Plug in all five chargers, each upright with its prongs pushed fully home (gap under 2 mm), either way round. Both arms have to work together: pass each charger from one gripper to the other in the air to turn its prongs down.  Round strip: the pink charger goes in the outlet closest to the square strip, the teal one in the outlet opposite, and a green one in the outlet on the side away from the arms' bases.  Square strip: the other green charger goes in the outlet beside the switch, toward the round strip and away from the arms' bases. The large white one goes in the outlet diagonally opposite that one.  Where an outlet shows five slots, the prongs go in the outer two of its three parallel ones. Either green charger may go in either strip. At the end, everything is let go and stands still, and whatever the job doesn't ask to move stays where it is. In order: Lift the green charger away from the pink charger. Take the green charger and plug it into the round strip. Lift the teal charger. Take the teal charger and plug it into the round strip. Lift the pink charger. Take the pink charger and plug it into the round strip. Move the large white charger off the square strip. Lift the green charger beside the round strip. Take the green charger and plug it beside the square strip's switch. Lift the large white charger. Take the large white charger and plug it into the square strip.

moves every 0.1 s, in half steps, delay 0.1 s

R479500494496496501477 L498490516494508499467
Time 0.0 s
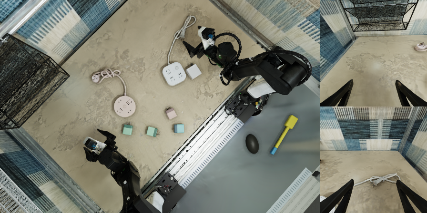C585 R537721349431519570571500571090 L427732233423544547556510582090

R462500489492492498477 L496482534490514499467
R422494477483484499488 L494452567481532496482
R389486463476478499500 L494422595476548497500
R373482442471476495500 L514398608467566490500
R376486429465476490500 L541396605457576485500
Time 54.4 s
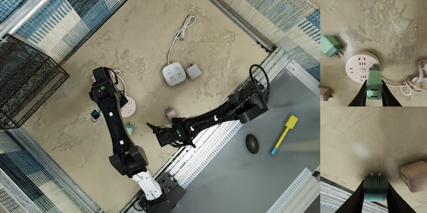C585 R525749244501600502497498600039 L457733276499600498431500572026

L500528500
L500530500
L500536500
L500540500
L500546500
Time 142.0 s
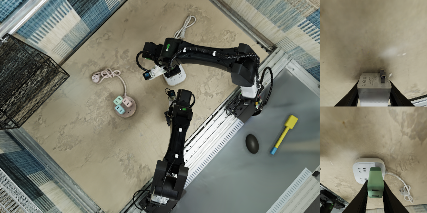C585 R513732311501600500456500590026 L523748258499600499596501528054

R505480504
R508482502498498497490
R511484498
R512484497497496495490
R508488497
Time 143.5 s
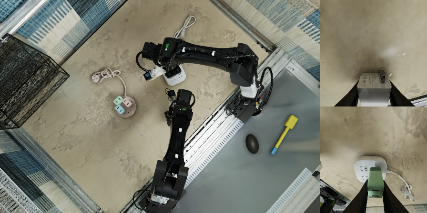C585 R514732311505600499455503589026 L523748258499600499596501528054

R502492499
R500492500
R497494499
R497494499
R500496500
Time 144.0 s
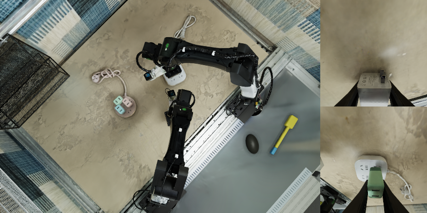C585 R514732310505600499454503589026 L523748258499600499596501528054

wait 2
R501502497499502503490
R501506497501502504490
R501510497
R501512497
R496508498500502507490
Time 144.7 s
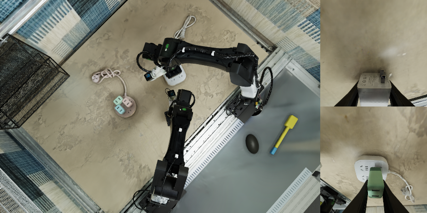C585 R515733310506600499454504589026 L523748258499600499596501528054

R497508499502502506490
R497508499502502506490
R497506499502502506490
R499504498
R499504498
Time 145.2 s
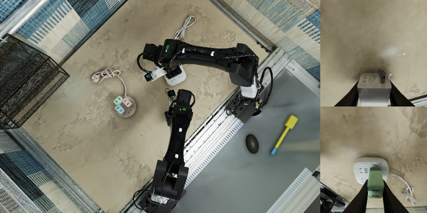C585 R515735310505600499454503589026 L523748258499600499596501528054

R499504498
R499504498
R499504498
R499504498
R499504498
R499504498
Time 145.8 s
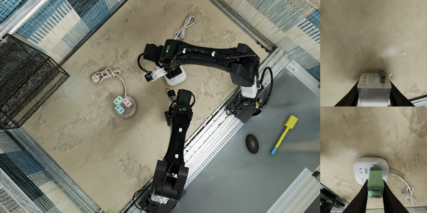C585 R515735310504600499454502589026 L523748258499600499596501528054

R499504498
hold
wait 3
R500508500
R498514501
R498522501
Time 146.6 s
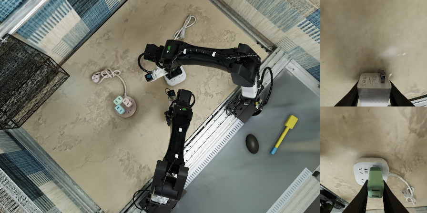C585 R515735310503600500455502589026 L523748258499600499596501528054

R498528501
R498530501
R497536499
R497538499
R498538501
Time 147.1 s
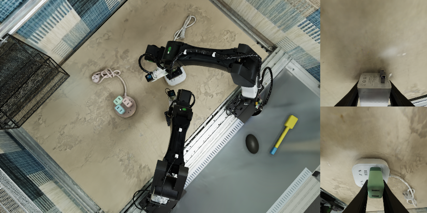C585 R515736310502600500455501589026 L523748258499600499596501528054

R498540501
R498538501
R498538501
R498538501
R498538501
R498538501
R498538501
R498538501
R498538501
R498538501
R498538501
R498538501
R498538501
R497538499
R498522501499500498521 L500478500
R500506500500500500521 L500456500
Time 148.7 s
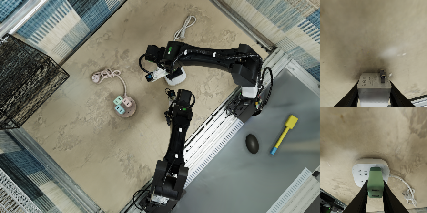C585 R515736310501600500455500589027 L523748258499600499596501528054

R497486499500500500519 L501426502502498499490
R498460501 L500402500
R499432503 L507378507511476481490
R501412504 L514358517519454463490
R511410505500508500500 L519342526525434443490
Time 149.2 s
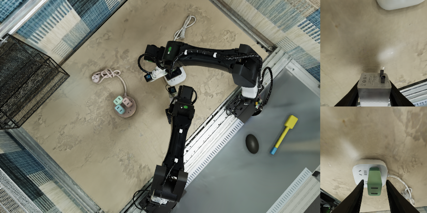C585 R513733310499600501454499589046 L524737261503600501595497531054

R519412507500518500500 L519336536526422430490
R535410520501546504500 L523348542517420421490
R542400535502572513500 L529362548510424414490
R550392546501600523500 L527380571499426407490
R556390556501618531500 L524392587491426400490
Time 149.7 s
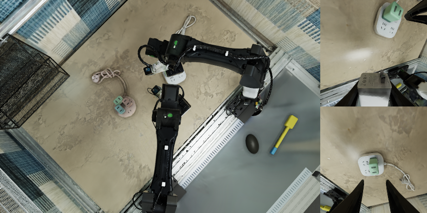C585 R515719312495600502474497596046 L525713268535591521562461568054

R558398541496628534500 L511412608478428395490
R555408521490630535500 L503440618468434390490
R542410487483628543500 L495468609459448395490
R531408460477628549500 L491474595462458403490
R521408431470616553500 L495466568471472421490
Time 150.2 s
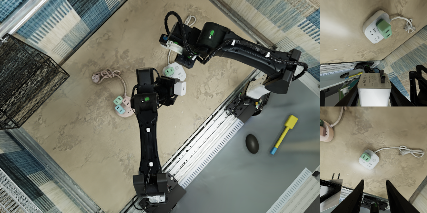C585 R526701315477597510548502588046 L521708289567567532497459591054

R511410411465604556500 L499458549481482436490
R503434421464588550500 L506450527494492454490
R495456438464576543500 L512450514502498470490
R483482471473558532500 L511454505506500479490
R473498492482542524500 L509458503506502484490
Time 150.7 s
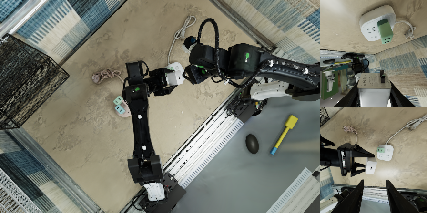C585 R530689297457590509580533549046 L519709297578553534476476594054

R474496508491528518500 L508460502507502486490
R476486514498518516500 L508462502508504487490
R480478513503510515500 L506466501509504489490
R483476514503506512500 L503472501507502493490
R487478513505506511500 L502480499504502495490
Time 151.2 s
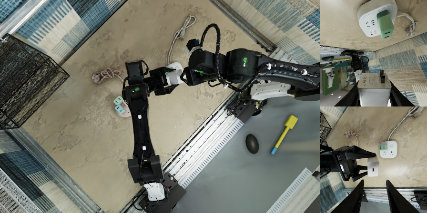C585 R528692295455589508585540535046 L520706297581548534475476594054

R489478512505504511500 L500484500
R490480514506504508500 L499488498
R493484512504502507500 L501496497
R495488511503502505500 L501502494
R496488505 L501504494
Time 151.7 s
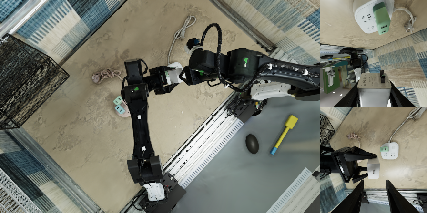C585 R527690296452587510584542535046 L520703298582545534475474593054

R497490502 L499502496
R498492501 L499502496
R499496503
hold
hold
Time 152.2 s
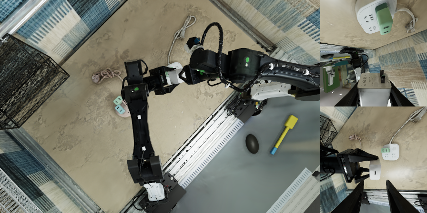C585 R527689296450586511583544535046 L521704297582546534475476594054

hold
R492512503498500501516
R484522508496498505516
R480532506496498505508
R479542502
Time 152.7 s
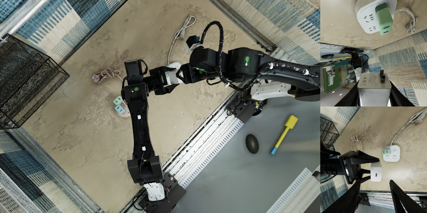C585 R526689297449585512582545534061 L521704297582546534476475594054

R479542494494496499500
R478540493494496499500
R478544493495496496500
R478550493495496496500
R481552493496496493500
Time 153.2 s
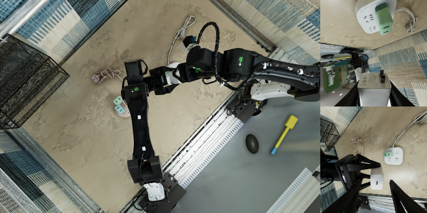C585 R522693299447584512581547534061 L521704297582546534476475594054

R484550494494496494500
R488542493494496494500
R492534491495496496500
R496530491496496493500
R499528491496496493500
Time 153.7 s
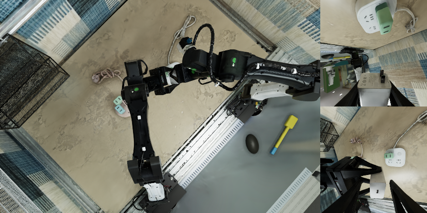C585 R520696299446583512581547534061 L521703297582546534476475594054

R499530491496498493500
R499530491496498493500
R502526492496498493500
R501516494495498496500
R501506497
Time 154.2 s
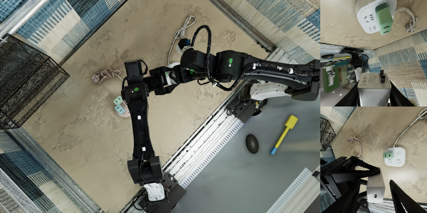C585 R520699299448585511582546534061 L521704297582546534476475594054

hold
hold
hold
hold
hold
R500500500502500499460
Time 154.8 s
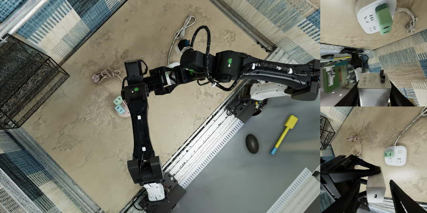C585 R520700298448585509582546534061 L520704297582546534476475594054

R500500500502500499460
R501500502502500499460
R501498502500502500470
R501498502500502500470
R500498500500500500470
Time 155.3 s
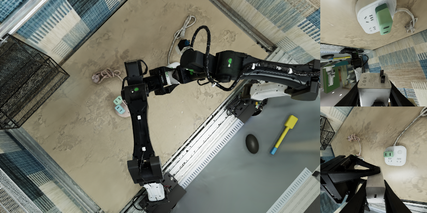C585 R520700298448585509582546534031 L520704297582546534475475594054

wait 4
L501500502500500500525
L501500502500500500525
L501500502500500500522
hold
hold
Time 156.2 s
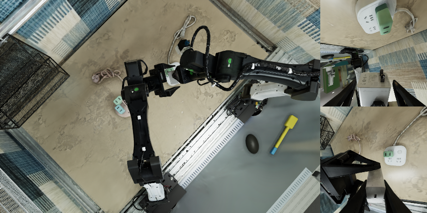C585 R520700298449585509582546534031 L520704297582546534476475594078

hold
L484492494
L465482487
L451472480
L444466477
R504508509502500492490 L450478468504502507500
R510518519504498481490 L459492463507506514500
R523538535502492460490 L445508443518512538500
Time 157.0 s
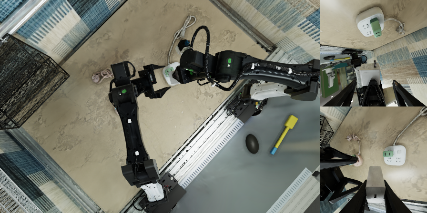C585 R520701298450586509583544534031 L510699295580548537474471592078

R538554550502488441490 L425516427528514561500
R553562551497482430490 L402528406534522583500
R568566544492478426490 L387538395535528599500
R571558527489478436490 L383548385528538608500
R568550515487480444490 L382558376519546612500
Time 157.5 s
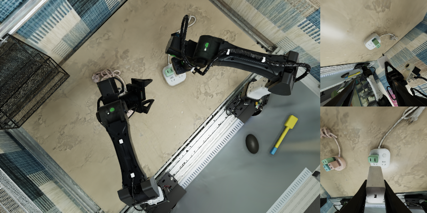C585 R523710309480598505591516539031 L494699280560568543499447585078

R552544499490484459490 L385558373509552612500
R536542493493490471490 L386556367499556611500
R521548488495494482490 L391552361489560606500
R512558485497496485490 L395546359481562601500
R507564486497498485490 L407540370473558590500
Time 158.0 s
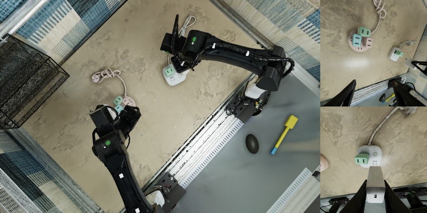C585 R527717311496600500590503544031 L475706254520590538554458573078

R504562485497498488490 L417536382470552578500
R506544487499500491490 L434528412470542560500
R512528490499500491490 L445524431473532547500
R515518490499500491490 L460516462479522530500
R518516491498500489490 L473514477486512519500
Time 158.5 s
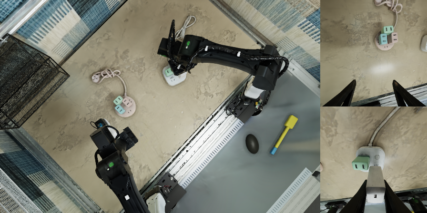C585 R525724310497600500589502545031 L464709235492596525581492557078

R519516490498500489490 L481512489491508511500
R522516490498500489490 L484512491491504508500
R521516491498502489490 L486510493493502507500
R517510493499502491490 L487510494494500506500
R511504495498502494490 L489510495496500505500
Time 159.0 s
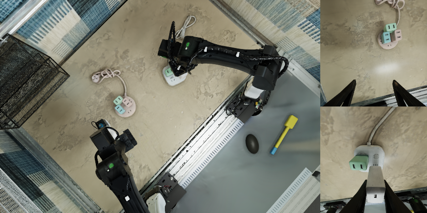C585 R526725309499600499589501546031 L463710234489597523584497554078

R508502497 L493508497
R506502498 L496506501
R504502499 L497502502
hold
hold
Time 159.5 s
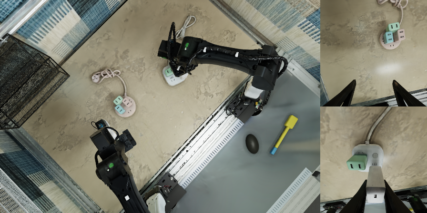C585 R527726309501600499589499545031 L462711233486597522584500554078

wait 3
R499502496501498502490
R500504493
R499508491
R496506493
R491504497504498507490
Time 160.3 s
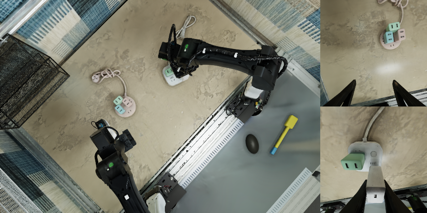C585 R529728308504600498589497545031 L462711233487597521584500554078

R487502499504500507490
R487498499504500507490
R487494502504500507490
R489494502504500507490
R491494504503500505490
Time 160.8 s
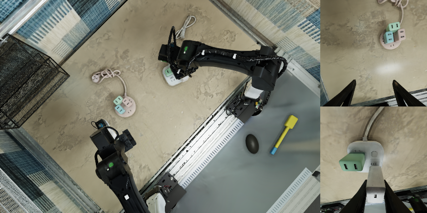C585 R529729307504600499589497545031 L462711233487597521584500554078

R491492501503500505490
R491492501503500505490
R491492501
R492492503
R495492503
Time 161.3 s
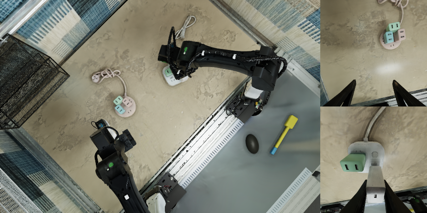C585 R528729307503600500589497545031 L462711233487597521584500554078

R497492502
R497492502
R497492502
R497492499
R498494501
R498494501
R498496501
hold
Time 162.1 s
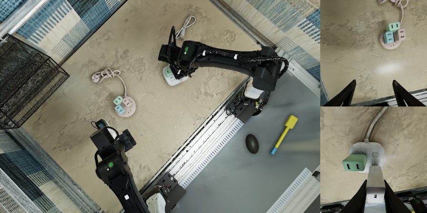C585 R528729307502600500589498545031 L462711233487597521584500554078

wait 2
R496500501
R494502502499498503490
R494504502
R494506502
R497508499
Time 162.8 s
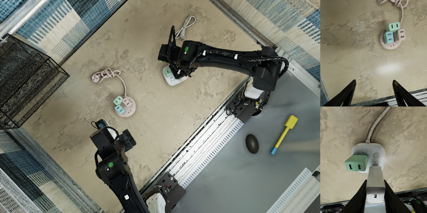C585 R527728307501600501589499545031 L462711233487597521584500554078

R499512498
R499516498498500497490
R502522499498500494490
R503528498497500492490
R503532498496500491490
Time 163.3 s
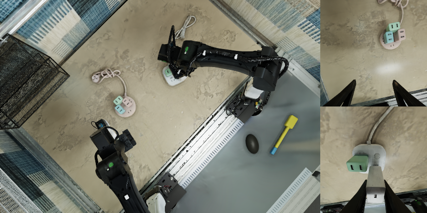C585 R527728308500600501589500545031 L462711233487597521584500554078

R503532498496498491490
R503530498496498491490
R503524498497500492490
R503522498497500495490
R502522499497500495490
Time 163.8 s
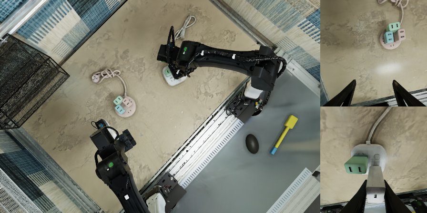C585 R527730308501600501589499545031 L462711233487597521584500554078

R503522498497498495490
R503520498498500494490
R505516497
R505516497
R505514497
R505514497
R505514497
R505514497
R505514497
R505514497
R505514497
R505514497
R503506498499500498490
R502498499498500501490
R503496498
R505496497
R505496497
R505496497
R505496497
R505496497
R505496497
R505496497
R505496497
R505496497
R505496497
R505496497
R505496497
R505496497
R505496497
